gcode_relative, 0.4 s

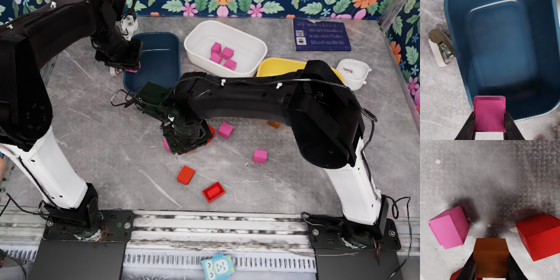R 205 86 38, 13 4 -99, 45 -89 2, 31. L 395 248 126, 33 -4 -94, -14 -99 0, 31. Camera -133 20 693, 48 2 -88, 3 -100 0

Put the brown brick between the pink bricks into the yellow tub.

T1 G91 G1 X18.9 Y-30.5 Z24.4 A-0.2 B1.0 C-3.7 S19.0
T2 G91 G1 X10.1 Y-20.5 Z-0.6 A-0.4 B-0.9 C-1.3 S18.5
